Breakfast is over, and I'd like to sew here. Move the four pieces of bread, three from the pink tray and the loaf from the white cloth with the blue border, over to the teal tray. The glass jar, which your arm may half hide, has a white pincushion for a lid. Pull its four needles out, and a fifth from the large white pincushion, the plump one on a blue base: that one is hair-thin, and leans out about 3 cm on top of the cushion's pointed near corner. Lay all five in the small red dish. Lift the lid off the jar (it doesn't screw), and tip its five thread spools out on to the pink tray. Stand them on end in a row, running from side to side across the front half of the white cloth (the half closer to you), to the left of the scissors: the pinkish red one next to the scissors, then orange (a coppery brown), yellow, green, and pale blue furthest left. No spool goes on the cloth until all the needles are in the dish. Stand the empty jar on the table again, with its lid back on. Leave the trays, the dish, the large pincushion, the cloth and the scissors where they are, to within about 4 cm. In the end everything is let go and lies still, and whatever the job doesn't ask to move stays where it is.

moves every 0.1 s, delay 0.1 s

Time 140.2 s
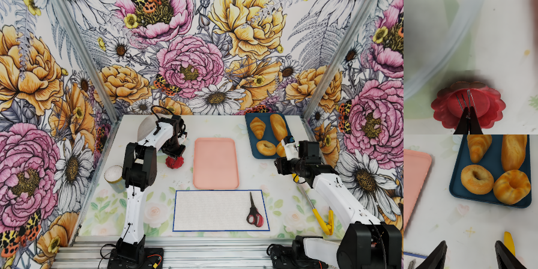C550 R583687371487576563598501519059 L463713391500600500589500454002

hold
hold
hold
hold
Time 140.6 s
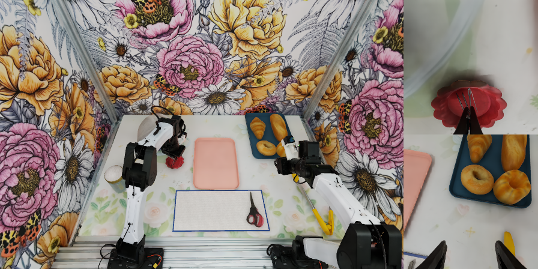C550 R583687371487576563598501519059 L463713391499600499589500454002

hold
L500499501500500499514
L500499501500500499514
L500499501500500499510
hold
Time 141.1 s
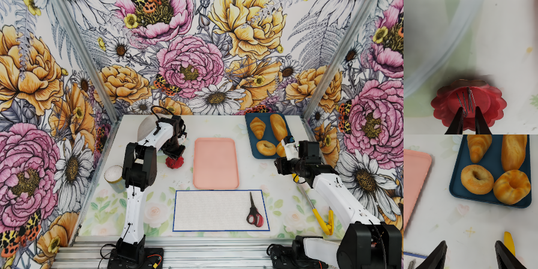C550 R583687371487576563598501519059 L463713390499600499589500454015

hold
L500499501
L498486499503498499500
L494474498505496499500
L490454493509492498500
L486435488512489497500
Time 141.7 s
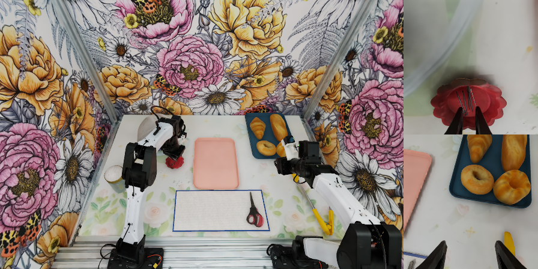C550 R583687371487576563598501519059 L462711389499600500590500456016

L476428480515485497540
L468432475515482497540
L463452470511482498540
L464468474509483498538
